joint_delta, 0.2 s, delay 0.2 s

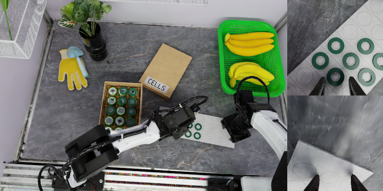R joints 2 90 48 -54 0 67, 216 -298 18, -10 0 -100, -91 -41 9, 50. L joints -60 112 70 -17 -4 -5, 244 -93 34, 30 -41 -86, -80 -60 1, 37. Camera 43 53 901, 34 2 -94, 6 -100 0

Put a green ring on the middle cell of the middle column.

R502503497499499505501 L503521502501503502501
